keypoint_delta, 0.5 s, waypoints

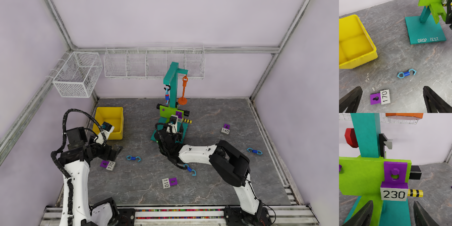R 41 720 517, 29 12 95, 96 -3 -29, 58. L -263 679 366, 30 72 63, 91 -1 -42, 93. Camera 877, 1 77 63, 100 -1 0

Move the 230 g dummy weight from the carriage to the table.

R506499530500493502508499496 L500500500
